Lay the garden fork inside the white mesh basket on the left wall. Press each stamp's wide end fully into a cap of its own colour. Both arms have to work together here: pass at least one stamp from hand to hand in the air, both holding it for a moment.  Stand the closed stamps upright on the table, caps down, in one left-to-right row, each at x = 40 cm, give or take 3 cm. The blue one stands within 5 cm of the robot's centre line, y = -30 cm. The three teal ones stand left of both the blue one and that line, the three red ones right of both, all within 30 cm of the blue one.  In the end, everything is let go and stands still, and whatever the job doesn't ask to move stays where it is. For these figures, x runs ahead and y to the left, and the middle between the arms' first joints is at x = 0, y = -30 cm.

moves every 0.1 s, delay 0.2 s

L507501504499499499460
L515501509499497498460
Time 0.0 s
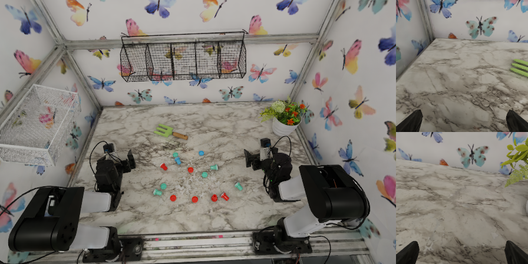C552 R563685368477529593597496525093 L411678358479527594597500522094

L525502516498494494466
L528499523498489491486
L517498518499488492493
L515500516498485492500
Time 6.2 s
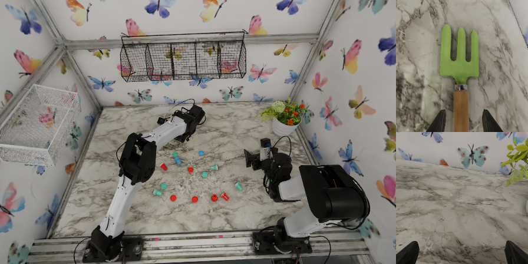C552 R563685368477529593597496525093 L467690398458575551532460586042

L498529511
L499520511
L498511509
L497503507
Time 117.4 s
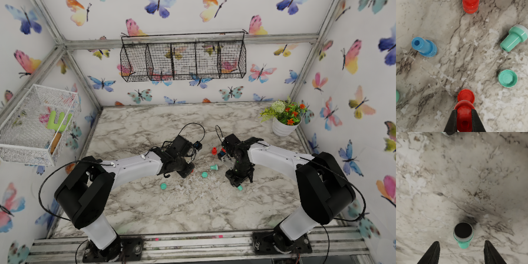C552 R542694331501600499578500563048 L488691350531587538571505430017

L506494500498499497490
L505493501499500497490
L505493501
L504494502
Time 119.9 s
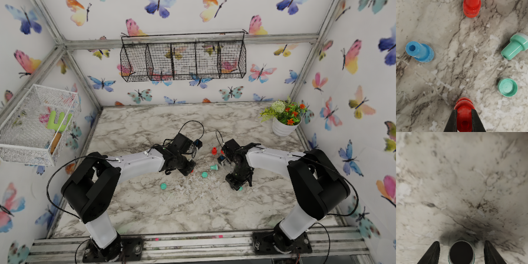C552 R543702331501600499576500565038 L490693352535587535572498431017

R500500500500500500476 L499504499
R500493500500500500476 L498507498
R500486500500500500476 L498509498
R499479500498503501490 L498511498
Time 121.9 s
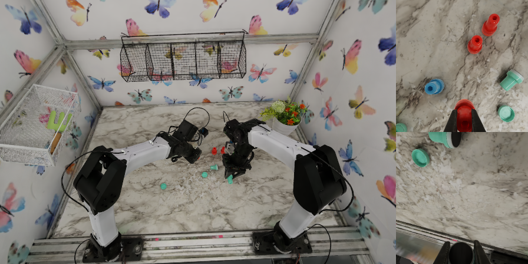C552 R530679328476594474597525503025 L497686364538585536570498429017

R495494497497503501490 L514502515499514502490
R495494498497502501490 L513503513499515502490
R495494498498502501490 L512505512499515502490
R496495499 L509508509499514502490
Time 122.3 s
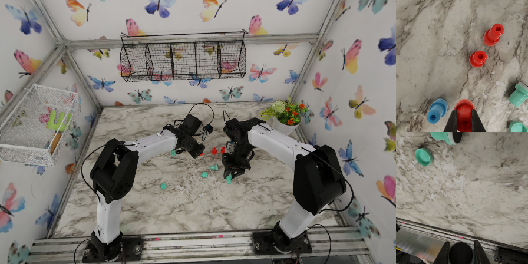C552 R529678327474593473597526497025 L502688371540586531563498422017

R498496498 L508509506498513502490
R498497499 L505507501498510502490
R499498499 L504507499499509501490
L502508498499508501490
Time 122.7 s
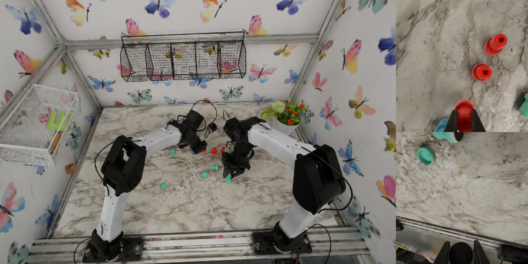C552 R529677327473592472596526495025 L505691376543587526554498416017

L502507499499507501490
L502508500499505501490
L502507499500504501490
L502506499500504500490
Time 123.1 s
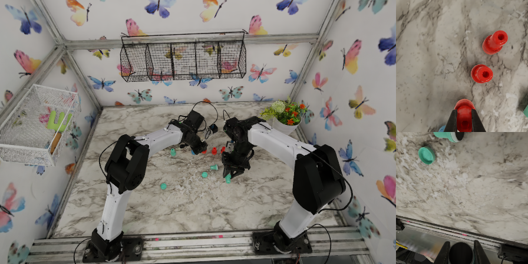C552 R528677327473592472596526495025 L505693376544587523550498413017

L502506499500503500490
L502508499
L501508498
L501506498
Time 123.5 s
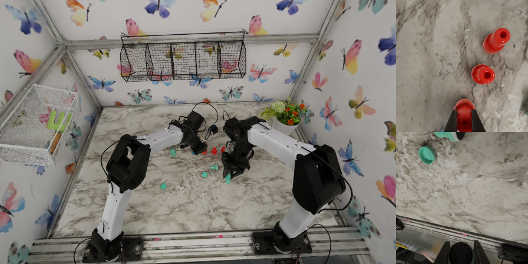C552 R528677327473592471596526495025 L506695376544587522549498413017

L500505497
L500505497
L500505497
L500505497
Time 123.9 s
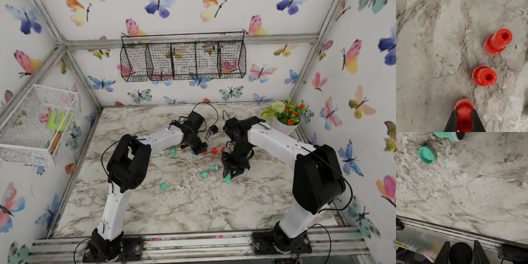C552 R528677327473592471596526495025 L506695376544587523549498413017

L499505497
L499504497
L499503498
hold
hold
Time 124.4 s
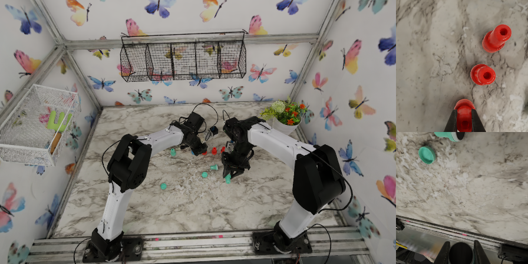C552 R528677327473592471596526495025 L506696376544587521547498412017

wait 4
L500500500500500500526
L500499500500500500526
L500491500500500500522
L500482500
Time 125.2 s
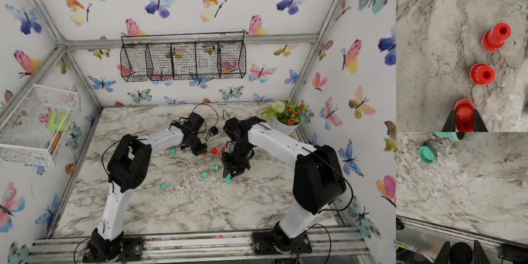C552 R528677327473592472596527495025 L506696375544587521547498412030

L498472498500500500496
L497461496501500500495
L492458490506502501500
L487455485510503501500
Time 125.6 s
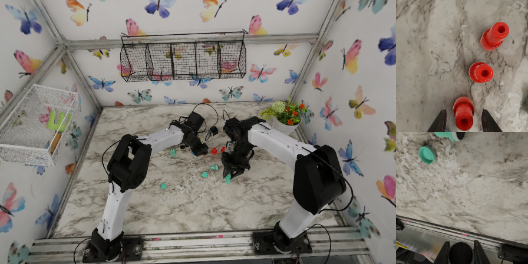C552 R528677327473592472596527495025 L505696375543588520547497412039

L482456480515505502500
L482462479519506503500
L482471481522507504500
L484477482523507504500
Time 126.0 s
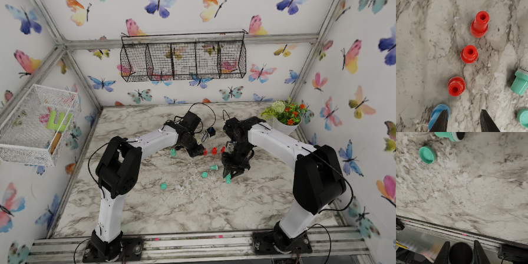C552 R528677327473592472596527495025 L500689369541588522545501410038

L485478484524507503500
L486477486525507503500
L489474486526507502500
L492473485527507502500
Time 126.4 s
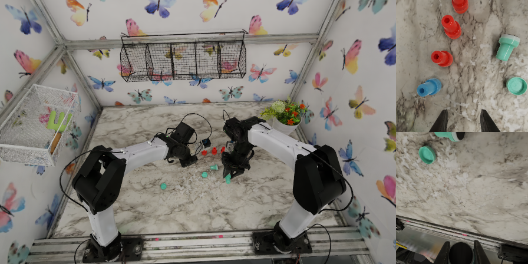C552 R528677327473592472596527495025 L494689359538588529537515408038

L497473483526507502500
L501474483526506502500
L507473483526506502500
L510474482525505502500
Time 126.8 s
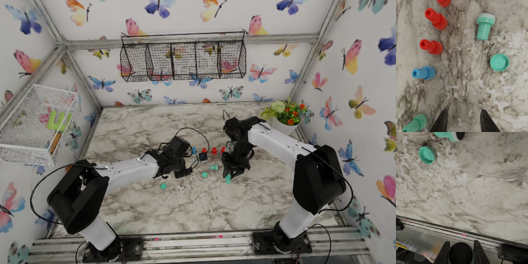C552 R528677327473592472596527495025 L489687348537583542526535410038

L514473484525504502500
L516472485525503502500
L519472487524502501500
L520473488524502501500
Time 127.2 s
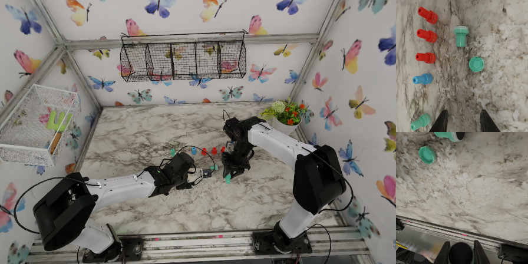C552 R528677327473592472596527495025 L493686339538576553513552416037

L521472490524502501500
L521473490524502501500
L522474490523501501500
L523478490523501501500
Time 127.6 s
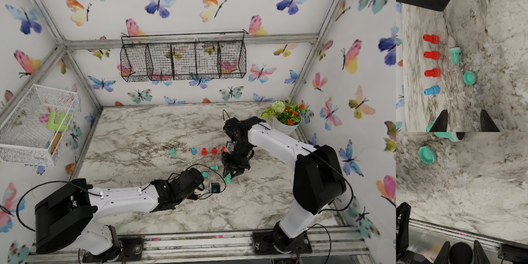C552 R528677327473592472596527495025 L501683331539567563503567426037

L522481490522501502500
L523479491522501502500
L522477491522501501500
L523475492523502500500
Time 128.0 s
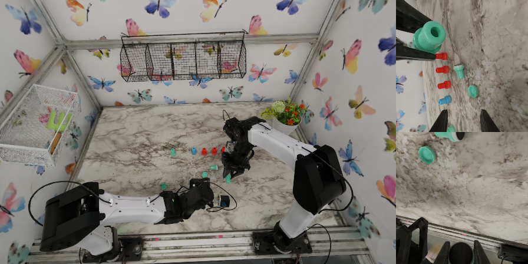C552 R528677327473592472596527495025 L509681325541558571493579439037

L524473492523502499500
L523472493522502499500
L516473497517500497500
L515473498516500497500
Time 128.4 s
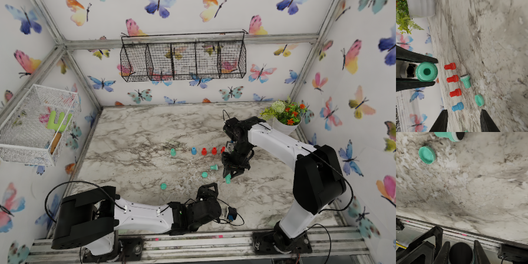C552 R528677327473592472596527495025 L516681320543547577483588455037

L515473498516500496500
L514477497515500497500
L514479498514501497500
L512479501513501497500
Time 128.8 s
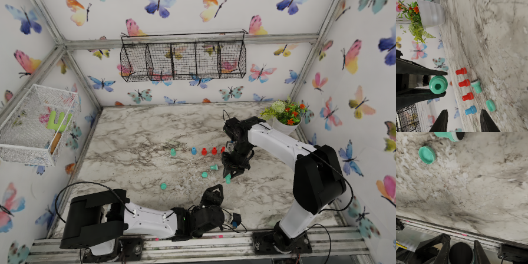C552 R528677327473592472596527495025 L520679319546538580478592468037

L512480502513500497500
L508481502510499496500
L507483504508499496500
L507483505507499495500
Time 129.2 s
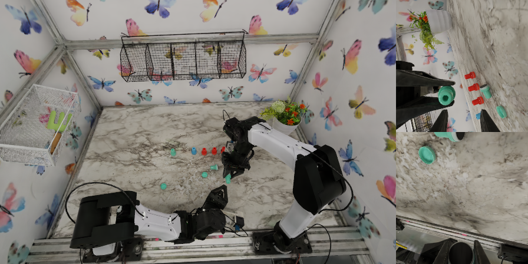C552 R528677327473592472596527495025 L523678318548531582474594479037

L506485506507499496500
L505487504505499496500
L503486504503498495500
L502486503502498495500
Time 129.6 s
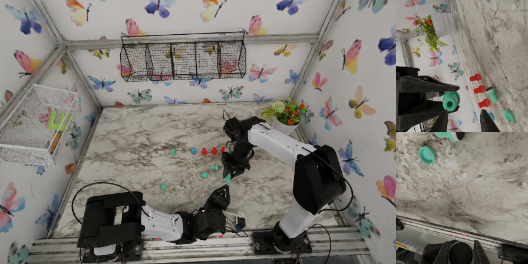C552 R528677327473592472596527495025 L525677319550528582473595484037

L501487503502498495500
L501488503502498495500
L501488503501497495500
L500490502501497496500
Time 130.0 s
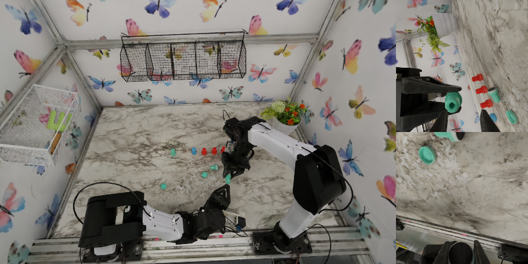C552 R528677327473592472596527495025 L526677319550526582473595487037

L500492502501498497500
L501492502500498497500
L501493501500499497500
L501494500
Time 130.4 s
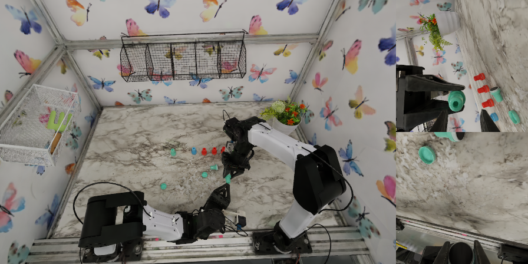C552 R528677327473592472596527495025 L526676319550524583475596487037

L500496500
L501497500
L501497500
L501497500
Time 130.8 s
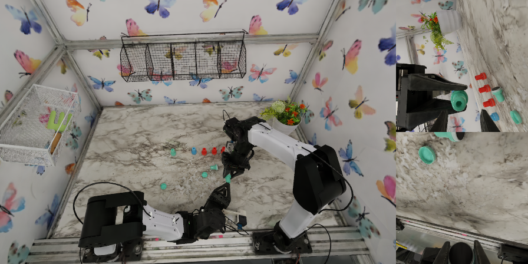C552 R528677327473592472596527495025 L526675320549523584476596487037

L500498500
hold
hold
hold
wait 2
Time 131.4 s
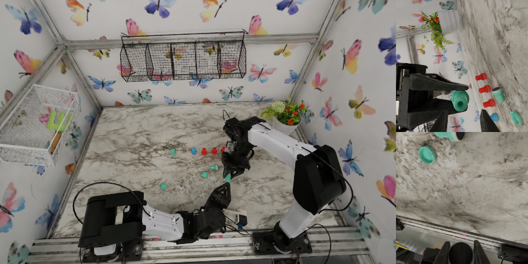C552 R528677327473592472596527495025 L526674320549523584477596487037

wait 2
L500499503
L501498507
L506500514
L511502519
L512504513
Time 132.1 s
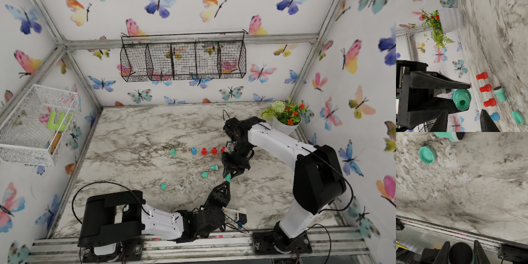C552 R528677327473592472596527495025 L525674322549523584478597487037

L510510506501503503500
L508511500501503504500
L506510499501503504500
L505510499501502504500
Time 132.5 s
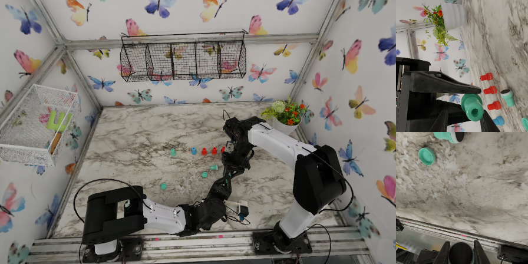C552 R529677327474592472596526495025 L527672326548522585480597486037

L505510500500502504500
L505510500500502504500
L504509500500502503500
L502508500500501503463
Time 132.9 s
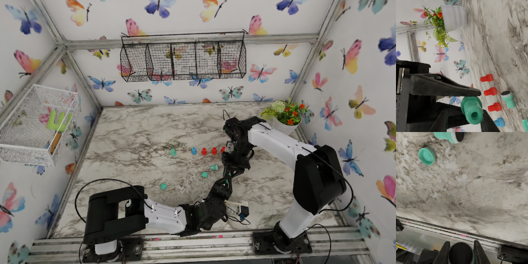C552 R529677327473592472596526495025 L528672326549522584480597487037

L501505500500500502463
L501499500501500500484
L500499500500500500484
R499500499499500501524 L500499500500500500484
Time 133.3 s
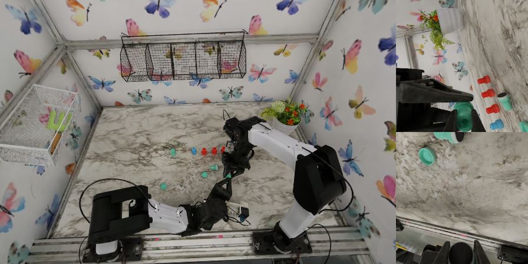C552 R529677327473592472596526495025 L528675326549523584477596487017

R499500499499500501524
R499500499499500501521
hold
R501501501
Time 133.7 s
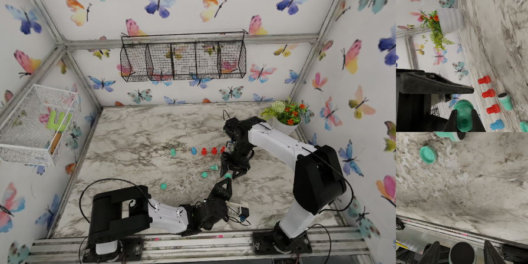C552 R528677327473592472596527495047 L528675326550523584477596487017

R501501502
R503497505 L499500494497498498490
R504492508 L498500488494497497490
R506488511502497500500 L493502491487493495490
R506486515505493501500 L487503496482490493490
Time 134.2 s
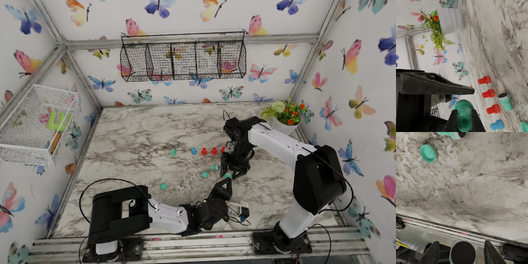C552 R528676326472592471596527495048 L529675326549524584477596486017

R510488517508488502500 L483502505479487490490
R512491517510482503500 L481503510478486490490
R515495518512479503500 L480508513476485490490
R516497519514476504500 L480511512475486491490
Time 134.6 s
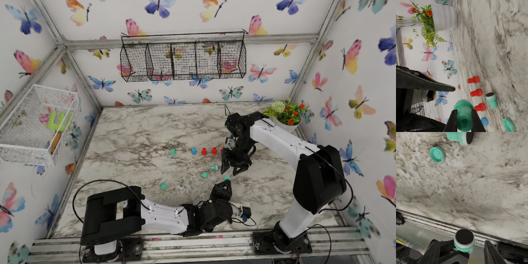C552 R529672329472592473595530503048 L527675325546533583486595471017

R516500520515475504500 L481511510474487491490
R516500520516474504500 L481510509474488491490
R516501521517474505500 L482509508474488490490
R516502521518474505500 L482509507475488490490
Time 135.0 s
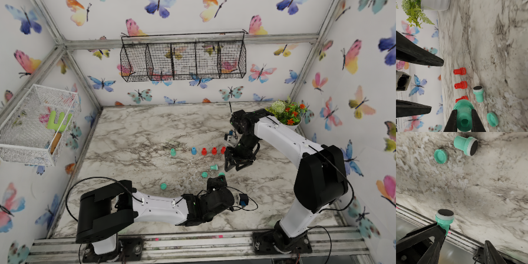C552 R534672333472593476590534526048 L523678331538546580500587450017

R516504521518474505500 L483509506475488490490
R516505519518474505500 L483508505474488490490
R516505518518474506500 L484506505474488490490
R516504519519474506500 L484505505474488490490
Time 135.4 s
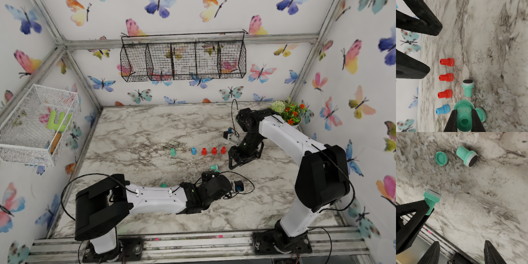C552 R538674338471594481579535550048 L519681335534560573516572433017

R516503519519474506500 L485505504474488490490
R514501519520474506500 L485505503474488490490
R514501518519474507500 L485506502474488490490
R513501517519473507500 L485508501474488490490
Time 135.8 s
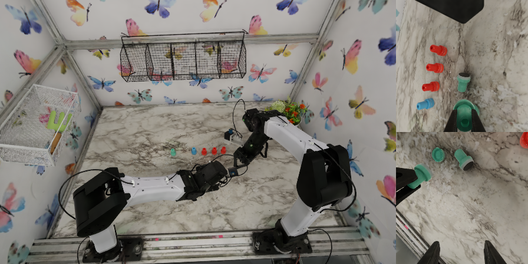C552 R543677342469594485563532571048 L514683340533571562533553422017

R513501517519473508500 L485510500474489491490
R512502517519473508500 L486512500474489491490
R512502517518474508500 L488514498473489492490
R510502516517475508500 L489516496474490493490
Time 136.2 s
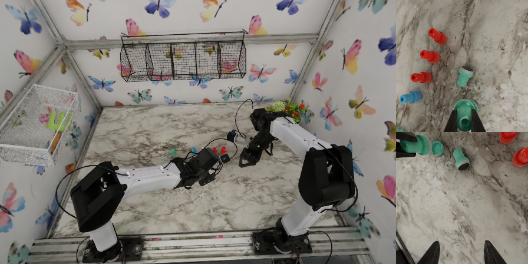C552 R548679347466593491541524588048 L510684344535579550548530418017

R506501513513481506500 L492516493479493496490
R505503511511482505500 L492515490482495497490
R505505510510484505500 L494513490486496498490
R507506510509484505500 L493512493488496499490
